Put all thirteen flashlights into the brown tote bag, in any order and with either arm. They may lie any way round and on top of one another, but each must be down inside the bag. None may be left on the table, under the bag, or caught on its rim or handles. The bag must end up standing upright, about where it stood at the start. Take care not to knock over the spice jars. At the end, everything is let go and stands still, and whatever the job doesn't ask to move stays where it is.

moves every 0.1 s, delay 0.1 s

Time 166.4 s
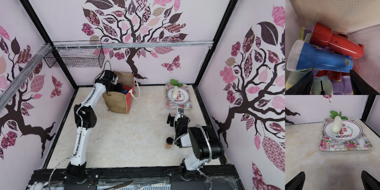C550 R561706373507533594600502492094 L454691427533579552594468489066

L497410501529505515500
L485410479522502516500
L477408463517497514500
L475414442513495509500
L478419430512496505500
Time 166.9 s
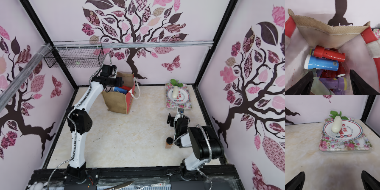C550 R561706373507533594600502492094 L454669423526570566597483480066

L477444417507498504500
L476462416506500503500
L476474427506500503500
L477478439507500502500
L483477460509500501500
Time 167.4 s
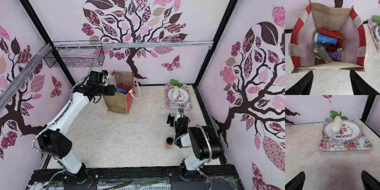C550 R561706373507533594600502492094 L447657390523570567597488479066

L486479472508499501500
L491481486507499501500
L493483493506499501500
L494484495506499501500
L494484495506499501500
